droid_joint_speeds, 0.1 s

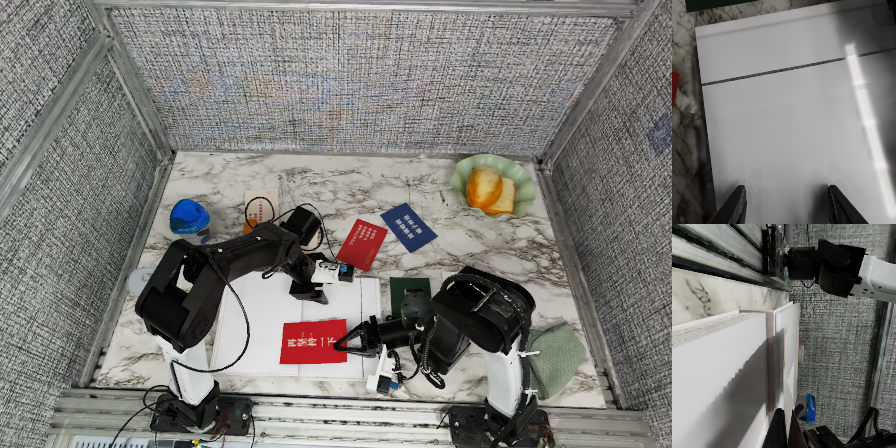R joints 44 117 20 82 -56 -100, 139 25 65, -19 97 -16, 0 16 99, 1. L joints -28 106 64 -37 28 67, 275 63 43, -7 -49 -87, -99 16 -1, 49. Camera -132 24 933, 56 2 -83, 4 -100 0

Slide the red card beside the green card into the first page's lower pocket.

[0.08, -0.43, 0.05, -1.18, 0.25, -0.64, 0.85, 0.00, -0.01, -0.01, 0.03, -0.01, -0.05, 0.46]
